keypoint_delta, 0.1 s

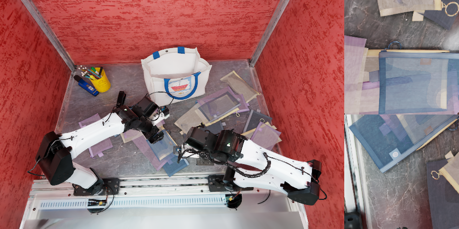R 97 745 217, -22 95 20, 1 -21 98, 1. L -82 803 341, 35 92 16, 58 -8 -81, 95. Camera 934, -1 88 47, 100 1 0

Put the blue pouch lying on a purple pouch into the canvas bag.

R453539485524505492511508481 L501501500502497494509499498
